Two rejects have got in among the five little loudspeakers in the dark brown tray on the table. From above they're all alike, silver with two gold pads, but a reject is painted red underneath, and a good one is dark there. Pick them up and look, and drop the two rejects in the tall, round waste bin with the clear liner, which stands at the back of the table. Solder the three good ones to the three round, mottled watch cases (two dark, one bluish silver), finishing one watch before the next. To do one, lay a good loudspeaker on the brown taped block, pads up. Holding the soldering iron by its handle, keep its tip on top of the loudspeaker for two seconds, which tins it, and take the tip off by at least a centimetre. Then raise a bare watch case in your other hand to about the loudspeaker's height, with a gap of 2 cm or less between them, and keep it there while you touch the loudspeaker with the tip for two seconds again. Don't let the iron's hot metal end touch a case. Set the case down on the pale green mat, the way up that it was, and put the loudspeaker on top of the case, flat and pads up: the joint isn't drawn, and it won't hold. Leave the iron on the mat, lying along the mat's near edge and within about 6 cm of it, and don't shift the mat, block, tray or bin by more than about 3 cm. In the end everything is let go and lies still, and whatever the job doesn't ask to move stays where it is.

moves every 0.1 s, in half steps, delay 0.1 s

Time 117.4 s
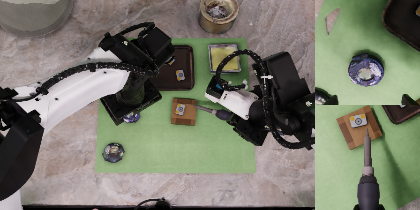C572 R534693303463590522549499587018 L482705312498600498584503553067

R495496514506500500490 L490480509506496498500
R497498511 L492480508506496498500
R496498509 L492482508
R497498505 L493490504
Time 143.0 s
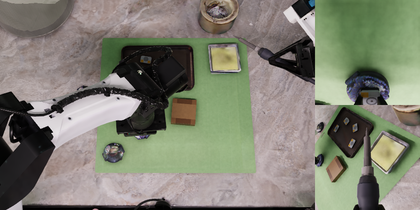C572 R556684334424563518559555559018 L487710302499600499600501508017

L500492500
L500492500
L500492500
L499496498
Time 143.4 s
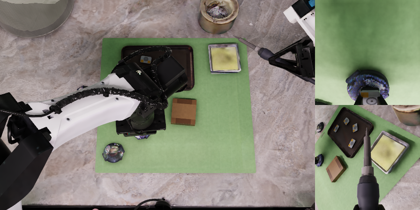C572 R556684334424563518559555559018 L487710302499600500600501508017

hold
hold
hold
L500500500500500500518
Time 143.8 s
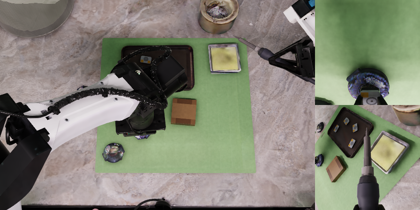C572 R556684334424563518559555559018 L487709302499600500600501508017

L500500500500500500518
L500500500500500500512
hold
hold
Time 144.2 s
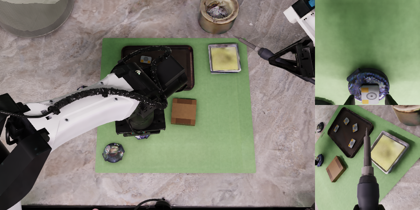C572 R556684334424563518559555559018 L487709302499600500600501508034

hold
L503486503503500497500
L508472506506500492500
L511454510511500487500
L513442511514500484500
L524450527511500487500
L532462543508498492500
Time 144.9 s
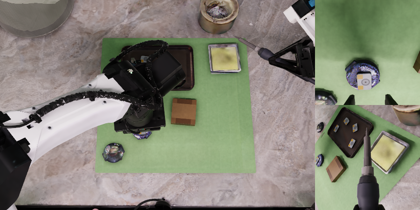C572 R556684334424563518559555559018 L489702304506600505599494508034

L548484564507496494500
L556502578507496494500
L556518578505496497500
L556522578505496497500
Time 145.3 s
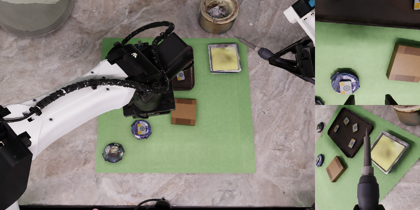C572 R556684334424563518559555559018 L495698312510599509599489510034

L559518581507498494500
L559516581507498494500
L557520582507498494500
L556524578505498495500
